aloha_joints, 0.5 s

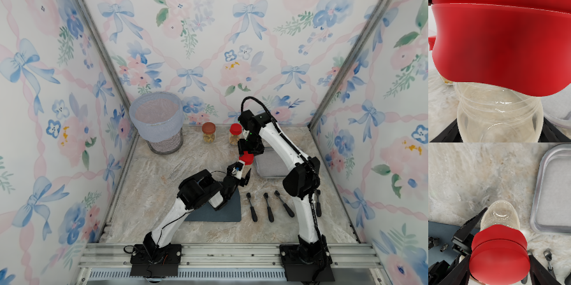R joints 28 130 135 -89 -1 23, 398 -91 171, 7 6 -100, 8 -100 -5, 64. L joints -50 137 57 77 -19 0, 391 -82 62, 85 -53 -7, -53 -85 0, 74. Camera -117 74 901, 63 0 -78, 0 -100 1
[-0.873, 2.394, 1.000, 1.348, -0.324, 0.001, 0.79, 0.489, 2.265, 2.353, -1.562, -0.012, 0.405, 0.68]

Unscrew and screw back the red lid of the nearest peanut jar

[-0.873, 2.394, 0.998, 1.350, -0.324, 0.001, 0.35, 0.498, 2.262, 2.355, -1.558, 0.002, 0.411, 0.25]
